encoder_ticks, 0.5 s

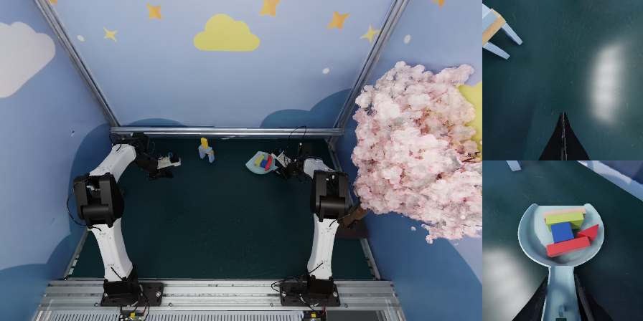R joints -4 130 92 -25 -36 -46, 516 -244 32, 40 56 -73, 78 -62 -5, 32. L joints 4 125 105 -67 32 82, 436 244 102, 9 -52 -85, -98 -17 1, 0. Camera -87 -57 894, 61 -1 -79, 0 -100 1
2002,3523,3097,1761,1638,1520,32,2093,3467,3241,1291,2410,2985,0

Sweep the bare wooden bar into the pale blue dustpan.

2001,3538,3113,1797,1647,1528,0,2093,3470,3241,1291,2410,2985,0
